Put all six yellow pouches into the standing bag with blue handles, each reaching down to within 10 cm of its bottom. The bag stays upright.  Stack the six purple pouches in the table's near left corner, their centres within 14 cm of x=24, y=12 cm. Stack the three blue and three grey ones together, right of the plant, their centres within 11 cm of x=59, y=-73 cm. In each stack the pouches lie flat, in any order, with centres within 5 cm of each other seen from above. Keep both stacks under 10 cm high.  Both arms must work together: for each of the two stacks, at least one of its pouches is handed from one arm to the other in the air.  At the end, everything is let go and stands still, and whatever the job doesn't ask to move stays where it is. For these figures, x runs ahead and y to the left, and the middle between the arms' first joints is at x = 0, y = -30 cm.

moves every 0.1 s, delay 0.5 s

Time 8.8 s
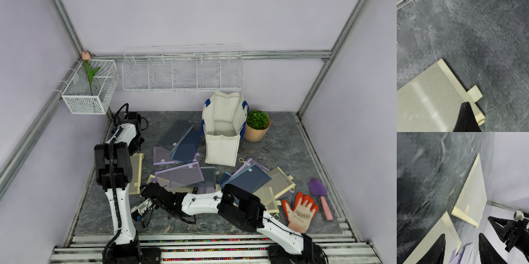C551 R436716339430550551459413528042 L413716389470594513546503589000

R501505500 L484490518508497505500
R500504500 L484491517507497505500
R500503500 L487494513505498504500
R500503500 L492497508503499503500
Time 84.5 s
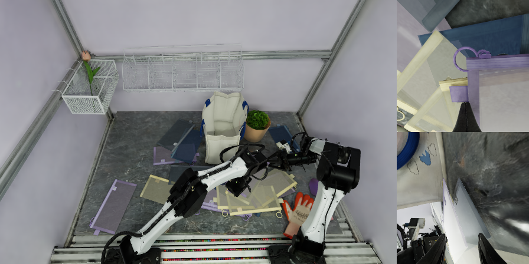C551 R581713371417553516551585485041 L539717336497600497571504570000

R499490501503501499500 L497504500
R498485501503501502483 L497504500
R497482501503500505483 L497504500
R496478501503500509477 L499497500
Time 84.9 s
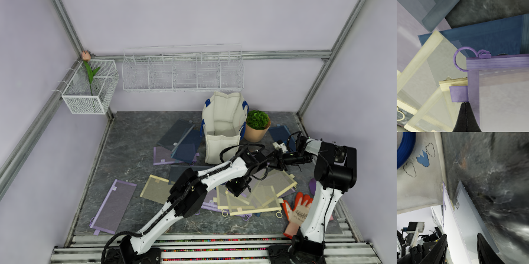C551 R578714372417553516551585484038 L539717336497600497571504570000

R496474500503500512486 L500490500
R497472502504499512486 L495477495
R498473502504499511494 L489466490
R501479500503499508500 L480458482
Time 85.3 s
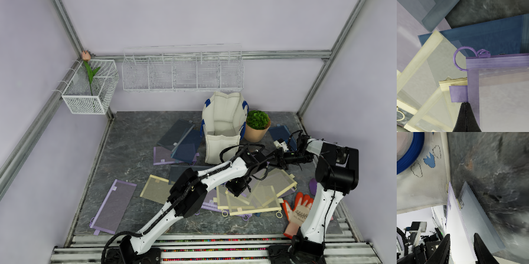C551 R578710373417552519551585486026 L539717336497600497571504570000

R504485496501500506500 L475447477
R517480488500500504500 L467429485503499493540
R528471482 L462417493506498485540
R519465472496505501497 L456412497508497479534
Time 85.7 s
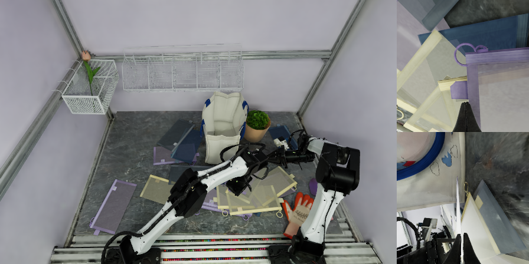C551 R576704373412544520542590488004 L539715336496600497571505571000

R502464461491509500497 L455413503511496475509
R481466454487511501498 L454420501513496473505
R472469459487512500497 L455428495514497472500
R470477467487512501497 L455433488516498470500
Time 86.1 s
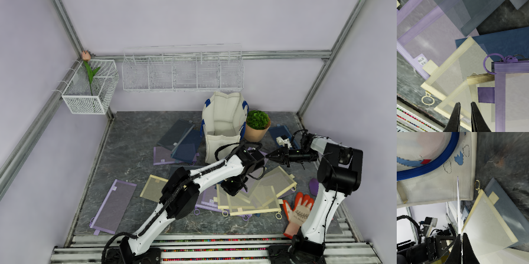C551 R579699372410539521537592490003 L530705331495600496570506571026

R469483472486513502498 L455435485518498468500
R469484477486513503498 L460440482521497467500
R468484479486513504498 L465444481522497466500
R467483483487513505498 L475453480523498466500
